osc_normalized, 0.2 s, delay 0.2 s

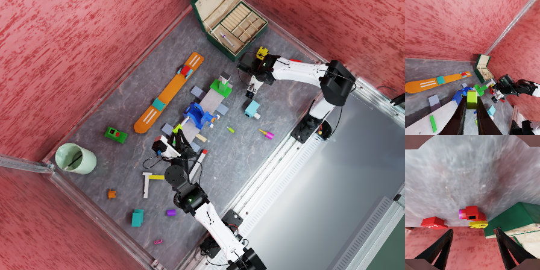R 304 -322 74, 19 -44 -88, 96 26 7, 72. L 352 138 292, 70 -69 -19, -50 -67 55, 14. Camera 149 255 1323, 13 -16 -98, -77 -64 0

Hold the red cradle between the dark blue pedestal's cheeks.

[0.002, 0.003, 0.001, 0.000, 0.000, 0.000, -0.60, 0.000, 0.000, 0.000, 0.000, 0.000, 0.000, 1.00]
